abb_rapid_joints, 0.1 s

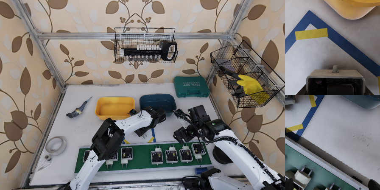R joints 15 61 48 -51 -6 -13, 237 -221 149, 40 23 -89, 50 -87 0, 94. L joints -52 136 111 -68 -27 -92, 335 -4 40, 34 30 -89, 64 -77 -2, 59. Camera -107 30 867, 65 -7 -76, -9 -100 2
T_ROB_R: MoveAbsJ [15.3,61.1,48.4,-51.1,-6.5,-13.2], vmax, fine, tool0;
T_ROB_R: g_MoveTo 93.7;
T_ROB_L: MoveAbsJ [-52.0,136.0,111.1,-67.6,-27.0,-92.2], vmax, fine, tool0;
T_ROB_L: g_MoveTo 58.8;

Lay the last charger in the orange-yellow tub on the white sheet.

T_ROB_R: g_MoveTo 94.8;
T_ROB_L: MoveAbsJ [-52.0,135.8,111.4,-68.1,-26.7,-92.1], vmax, fine, tool0;
T_ROB_L: g_MoveTo 17.6;
